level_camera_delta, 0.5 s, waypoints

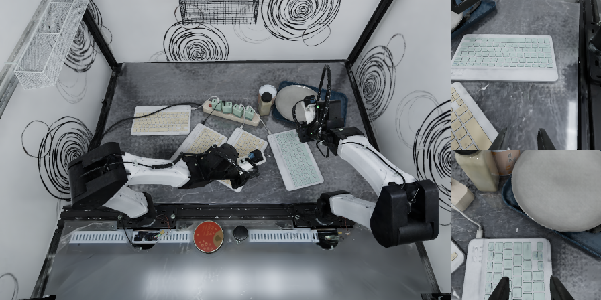R 278 744 470, -14 77 62, 97 0 22, 39. L 92 747 301, 81 55 21, 25 1 -97, 26. Camera 854, -1 89 45, 100 1 0

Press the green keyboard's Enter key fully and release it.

done
